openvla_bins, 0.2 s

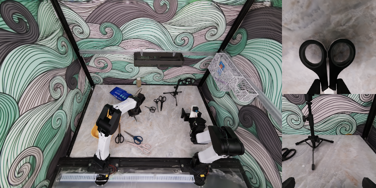R 379 124 903, 6 -68 73, 100 3 -6, 89. L -65 171 969, -14 48 86, 91 -28 31, 20. Camera 893, 1 -64 -77

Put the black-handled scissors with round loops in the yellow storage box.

128 128 128 128 128 128 255 128 124 125 130 128 128 43
